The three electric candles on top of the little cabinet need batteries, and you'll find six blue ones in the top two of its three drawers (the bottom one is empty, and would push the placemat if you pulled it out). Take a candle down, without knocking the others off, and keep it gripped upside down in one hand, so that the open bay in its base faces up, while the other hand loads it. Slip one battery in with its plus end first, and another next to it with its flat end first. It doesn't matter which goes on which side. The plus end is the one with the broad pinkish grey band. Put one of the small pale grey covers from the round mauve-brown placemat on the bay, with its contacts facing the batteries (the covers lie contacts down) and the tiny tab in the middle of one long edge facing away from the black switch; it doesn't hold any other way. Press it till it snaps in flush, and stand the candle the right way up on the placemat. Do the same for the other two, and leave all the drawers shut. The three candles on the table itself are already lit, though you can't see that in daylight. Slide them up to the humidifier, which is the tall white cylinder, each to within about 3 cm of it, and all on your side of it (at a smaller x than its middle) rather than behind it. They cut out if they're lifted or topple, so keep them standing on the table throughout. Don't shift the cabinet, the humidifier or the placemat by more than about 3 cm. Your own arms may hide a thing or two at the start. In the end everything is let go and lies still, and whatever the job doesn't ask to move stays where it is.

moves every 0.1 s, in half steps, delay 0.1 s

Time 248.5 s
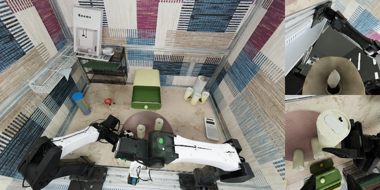C549 R493639297473586542409462518047 L490663297586512450534413537052

R508472576503588568500 L512496543625506443490
R508472578503586570500 L513498547627506443490
R508470580503586572500 L513500551629508445490
R508470582505586574500 L515504551629508447490
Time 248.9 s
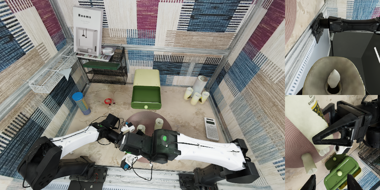C549 R495641307473580553434444550047 L491664300588516454511402485052

R510470581506584576500 L515510553630510449490
R510470583508584578500 L515516553630510449490
R512470583508582580500 L515522553630510451490
R512468583510582583500 L513528549628510453490
